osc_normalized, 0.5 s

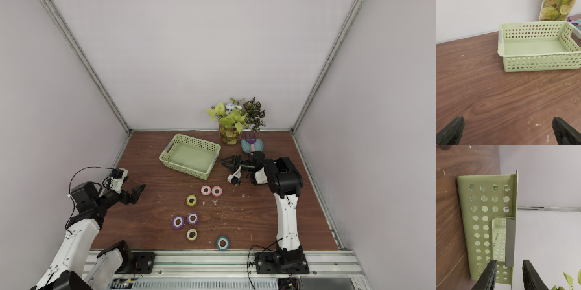R 436 -84 79, 21 98 -3, 1 3 100, 28. L 285 324 144, 83 -36 -43, -40 -92 -1, 97. Camera -53 -65 796, 65 1 -76, 0 -100 -1

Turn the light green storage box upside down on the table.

[0.002, 0.001, 0.001, 0.000, 0.000, 0.000, 0.44, 0.003, -0.001, 0.006, -0.004, -0.002, -0.004, -1.00]
